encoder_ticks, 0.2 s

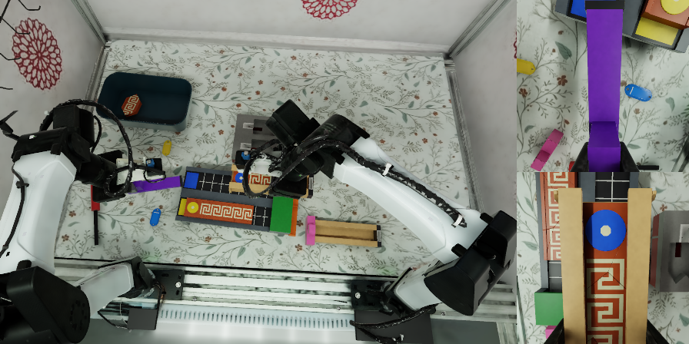R joints 45 103 90 -66 -15 -39, 235 -3 159, -1 32 -95, 100 -5 -3, 56. L joints 15 77 58 -70 11 92, 216 333 127, 7 -18 -98, -98 -22 -3, 20. Camera 25 37 800, 34 0 -94, 5 -100 2
2561,3215,3073,1292,1881,1603,56,2223,2926,2710,1254,2168,3094,20

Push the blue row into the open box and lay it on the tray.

2598,3273,3168,1294,1900,1654,39,2314,2917,2683,1229,2176,3193,4
